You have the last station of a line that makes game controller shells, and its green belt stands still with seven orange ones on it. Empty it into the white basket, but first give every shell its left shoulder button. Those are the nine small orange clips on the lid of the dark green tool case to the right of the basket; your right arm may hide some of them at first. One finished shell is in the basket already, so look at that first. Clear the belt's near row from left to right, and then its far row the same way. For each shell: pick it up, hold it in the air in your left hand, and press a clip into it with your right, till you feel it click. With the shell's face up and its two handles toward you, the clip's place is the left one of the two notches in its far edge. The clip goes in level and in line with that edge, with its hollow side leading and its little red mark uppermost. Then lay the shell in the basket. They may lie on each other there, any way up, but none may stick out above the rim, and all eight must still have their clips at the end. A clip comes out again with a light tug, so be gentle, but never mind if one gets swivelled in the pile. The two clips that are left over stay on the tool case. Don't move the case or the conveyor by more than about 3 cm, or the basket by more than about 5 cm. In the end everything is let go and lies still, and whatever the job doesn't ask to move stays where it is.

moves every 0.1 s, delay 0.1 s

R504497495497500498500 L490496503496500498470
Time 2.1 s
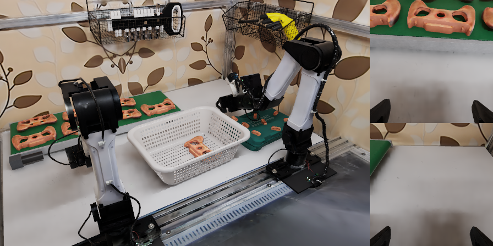C531 R537642522457542580588500547092 L412648446458554573586497551092

R508494491493501497500 L480493507493500496470
R512491487491501496500 L469487510490500494484
R513489486489501495500 L467486512488501493500
R514493485487501494500 L470493509484502491500
R514496483485501493500 L473501506481503489500
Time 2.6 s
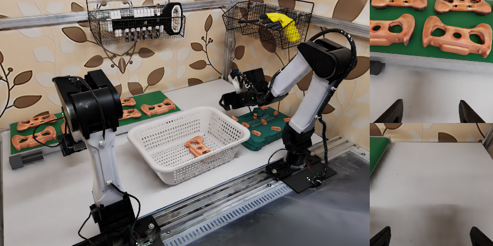C531 R540638519460548578589500546092 L400641451457559568584498554062

R516498481483501492500 L473504503479503488500
R516498479482500492500 L473503502479503487500
R517496477482500492500 L473501502480503487500
R518495475482500492500 L474500501480503487500
R519494472481500491500 L475500500480503487500
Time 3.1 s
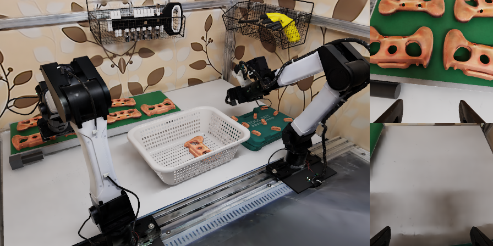C531 R546633514466563569590500544092 L384636457464575555583500555062

R520493471480500491500 L476500499480503486500
R522492469479500490500 L478501499481502486500
R523491467478500490500 L479501497481502486500
R525490465477500490500 L482504496482502487500
R525489462477500489500 L483505495482502487500
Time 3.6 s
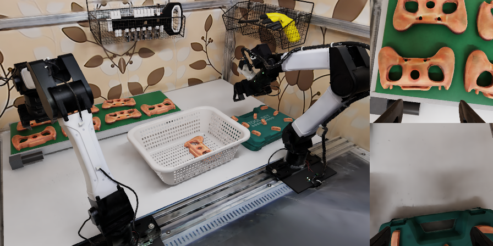C531 R553628506474579555591500542092 L369631462472587541584501555062

R525490462477500490500 L490513492484502488500
R522493464478499490500 L496520490486501488500
R520496467480499491500 L502524487487501489500
R515499473484499493500 L503520489490501491500
R512498476487498495500 L503513491493501494500
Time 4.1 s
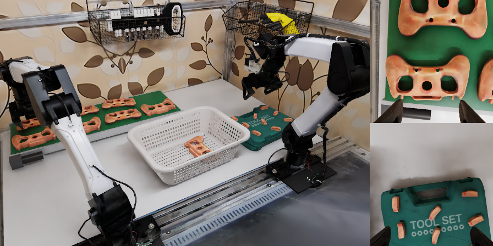C531 R561623498484591538592500540092 L362634464481594529584501554062

R510496481489499496500 L504507492495500496500
R508495484490499496500 L502504493497500497500
R507494486491499497500 L501504495
R507495486492499497500 L501505496
R508494486492499497500 L500504496
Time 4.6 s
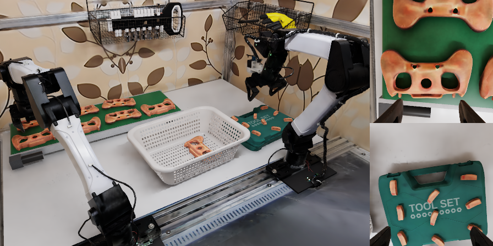C531 R564622493489595528592500539092 L363635463483595525584500554062

R507494487493499497500 L500504496
R505495489494499498500 L500503497
R503497491495498499500 L500502498
R502498493496498499500
R501497495497499499500
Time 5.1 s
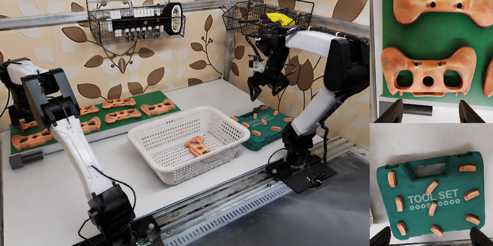C531 R566621491491597523592499539092 L362636462485596524584500554062

R500497495
R500496496
R501497496
R501499497
R500500498
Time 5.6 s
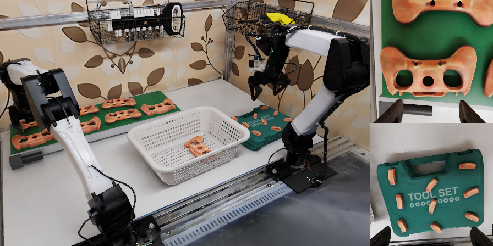C531 R566620490491597522592499540092 L362636462485596524584500554062

hold
hold
hold
hold
R500502495498505502460 L495507505
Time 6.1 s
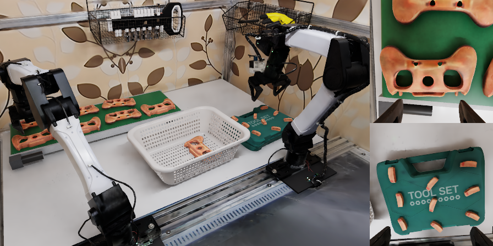C531 R566620489492598520592500540092 L363636462485596524584500554062

R500504488495511503460 L490514510
R501507481492517504479 L490519510
R502510476490522504500 L493521506
R501512473488524504500 L497517503
R500515471487525504500 L496512503
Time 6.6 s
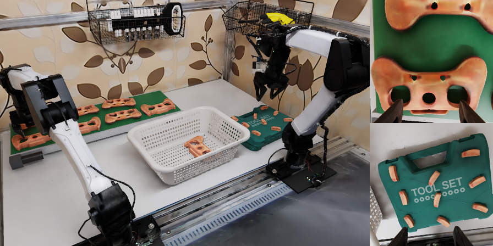C531 R566621486490598516596505526052 L360642464486596523584500554062

R498515471486525504500 L497511503
R497516471485525504500 L498513502
R496515472485525505500 L499509501
R495516473484525504500 L499507501
R493516474483525504500 L499506500
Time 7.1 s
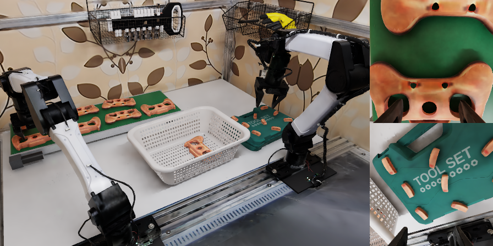C531 R565625478487599505599513498052 L359645465485596524584500554062

R492516474483524504500 L500505500
R491517475482523503500 L500505500
R491518476481523503500 L500505499
R490518477480523502500 L500504499
R490517478480523502500
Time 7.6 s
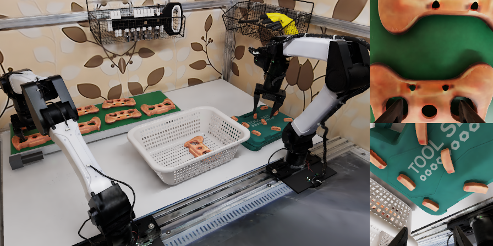C531 R561629472481598491594516469052 L359646465485596524584500554062

R489517479480522502500
R489516481481521502500
R492513485486516501500
R496509493486516501500
R499506499486515500500
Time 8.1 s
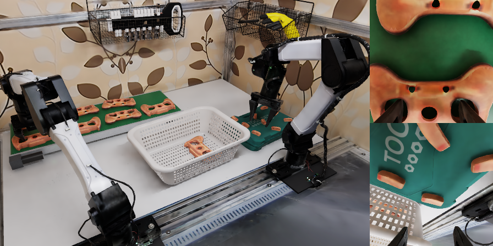C531 R558634467474594477584510446052 L359646465485596524584500554062

R501506501486514500500
R501504502489511500500
R501502503493509500500
R502502503493508500500
R502503502494507500500
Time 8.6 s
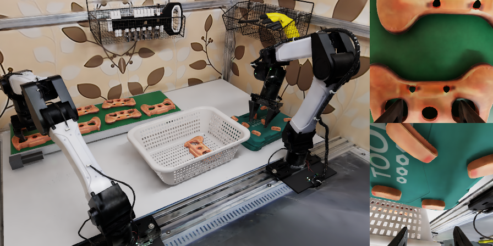C531 R558636469469590469575503434052 L359646465485596524584500554062

R501502500495505500500
R500501498497502499500
R500500498497502499500
R501500498497502499500
R501500497497502499500
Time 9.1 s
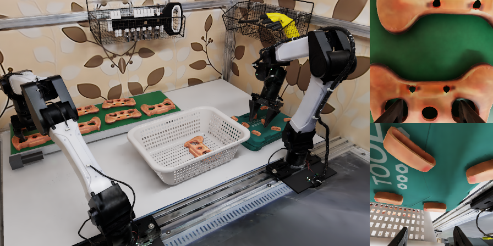C531 R558636470467589468573502432052 L359646465485596524584500554062

R501500496497501499500
R501500496
R501500496
R501500496
R501500496
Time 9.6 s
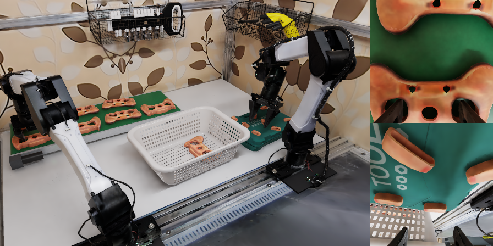C531 R558636470468589467572501431052 L359646465485596524584500554062

R501500497
R501500498
hold
hold
hold
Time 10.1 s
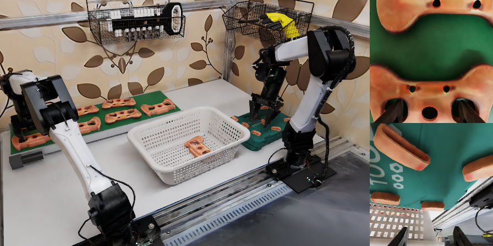C531 R558636470468588466572500431052 L359646465485596524584500554062

hold
L500499500500499500460
L500499500500499500460
L500499500500499501460
L500499500500499500460
L500499500500499500460
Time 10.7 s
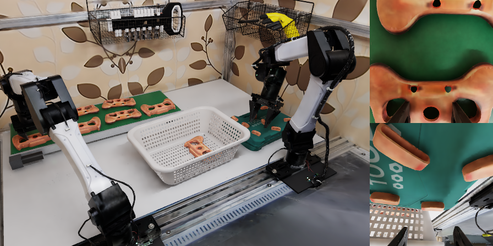C531 R558636469468588466572499431052 L359646465485596524584500554043

L500499500500499500460
R500510498500501500500 L501485498
R499518496501502500500 L502470497
R498523496 L504458493498504501490
R497522500502502500500 L504453490498508503490
R496514506504502501500 L508470477493515502490
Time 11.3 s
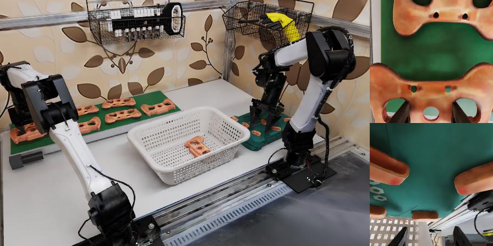C531 R559641467468588464571497430052 L359637465483595526584500554043

R496508506504501501500 L512488465488521501490
R497505505503500501500 L512493457488525502490
R497504503 L510488457490527504490
R498503502 L507484461493529506490
R498503501 L503485466495530507490
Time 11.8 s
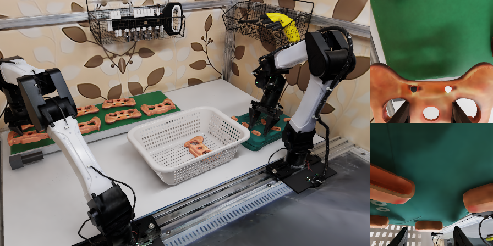C531 R558643468467588466571499429052 L364634451492598515594503533043

R499502500 L503492467495531507490
R499502500 L503496467495531506490
L503498467495532505490
L502498468496532505490
L502498468496532505490
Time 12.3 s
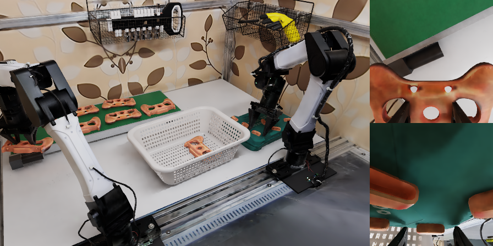C531 R558644468467588467571500429052 L368634436495599510600505500043

L503500468496532504490
L503502468497532504490
L504505469497532503490
L504508469497532502490
L503511471497533502490
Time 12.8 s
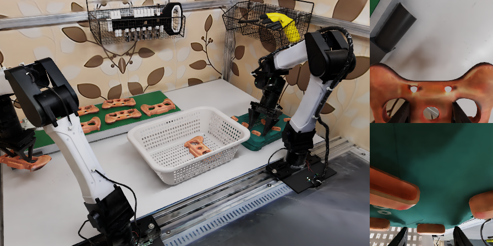C531 R558644468467589467571500429052 L371638421499600505594502466043

L502515476498532501490
L501517481498530501490
L499513488499525501490
L498512494500522501490
L498510498500518501490
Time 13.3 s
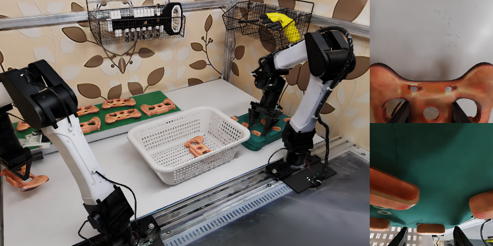C531 R558644468467588467571500429052 L372645413502600502579500439043

L499512498500516500490
L500512498499513500490
L500512498499510499490
L500512498499508499490
L500513499499506498490
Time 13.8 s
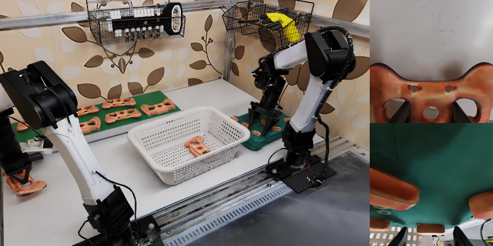C531 R558644468467588467571500429052 L372648412501600503569501428043

L501516498498505498490
L502516498498504497490
L502515497498504497490
L502513497498503497490
L502510498498503497490
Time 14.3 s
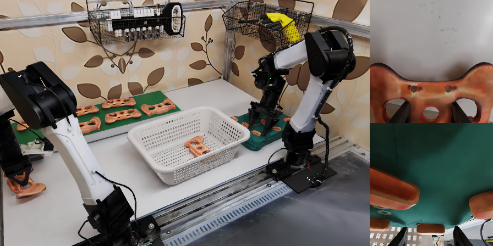C531 R558644468467588467571500429052 L371650413500600503567502426043

L503510497498502497490
L503510497498502497490
L503509497498502497490
L503508497498502497490
L502505498
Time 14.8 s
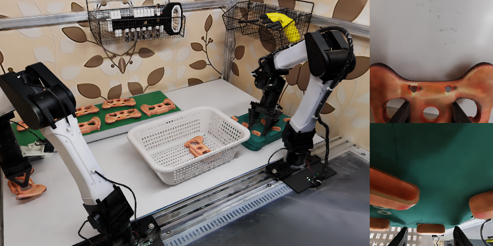C531 R558644468467588467571500429052 L371652412502600502566501425043

L502502498
hold
hold
hold
hold
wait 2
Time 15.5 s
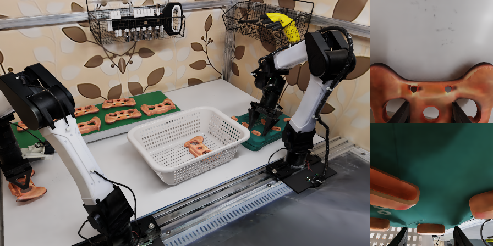C531 R558644468467588467571500429052 L372653412503600501565499424043

hold
hold
hold
L500499501500500500520
L500499501500499500520
L500499501500500500518
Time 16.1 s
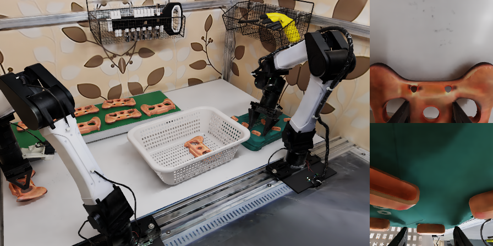C531 R558644468467588467571500429052 L372653412503600501565499424052

hold
hold
hold
R501489501 L499492501502497502500
R502478501501501500500 L498485501503494503500
R516477499503501500500 L498483501506487505500
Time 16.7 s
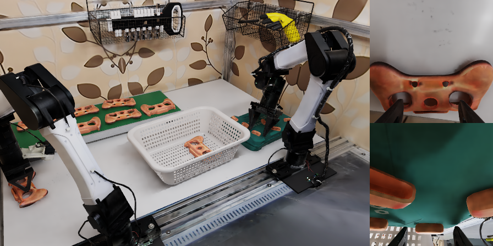C531 R558643468467588466571499429052 L372653412504600501565498424062

R529480496506502500500 L498481502509481507500
R514494491503501499500 L499480502512477509500
R492505487500497499500 L497481506515475511500
R484501498497494499500 L495482509516475512500
R489492517497499500500 L493483511517474512500
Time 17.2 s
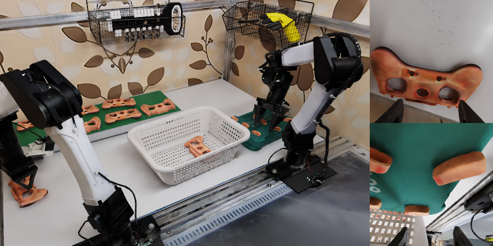C531 R561639464467589468571501430052 L375649409497600507580506441062

R495490524 L492483512517474513500
R498491519 L493483511517474513500
R500495508 L493483511517474513500
R500497505 L493483512518474513500
R500497506 L492483512518474514500
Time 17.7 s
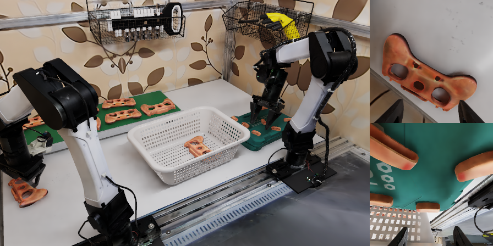C531 R559637468468588466571499430052 L377647409484597515593520469062

R500497506 L492483511517474514500
R499497505 L492483512517474515500
R499499504 L491483512516474516500
R500500502 L491483511516473516500
R500500501 L491482510516473516500
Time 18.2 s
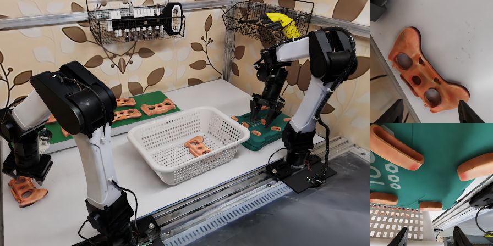C531 R559636469467588467571500429052 L380646409469593520595532502062

L490481510517473517500
L490481509517472517500
L490481508517472517500
L490481508518472517500
L490481507518472517495
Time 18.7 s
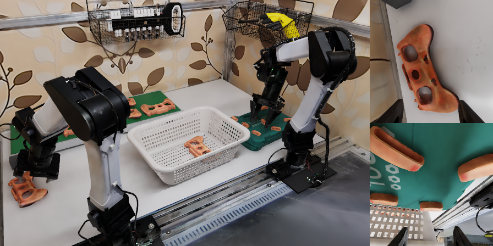C531 R559636469467588467571500429052 L384646409453586518586540533062

L491480506518471517495
L491480506518471517500
L492480505519471518500
L492480504519471518500
L493481503519470518500
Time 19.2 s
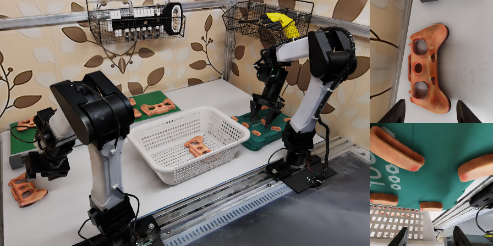C531 R559636469467588467571500429052 L386646410439578511567544560057

L493480503519470518500
L494481502519470518500
L496485500518470516500
L497489498517470516500
L499490498517470515500
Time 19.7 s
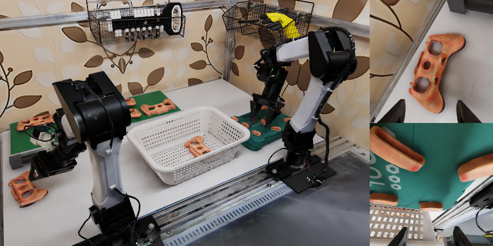C531 R559636469467588467571500429052 L388644411426568500538541583057

L499489497517470515500
L499486498517470516500
L499485499517470516500
L500487498516470516500
L501489496515471516500
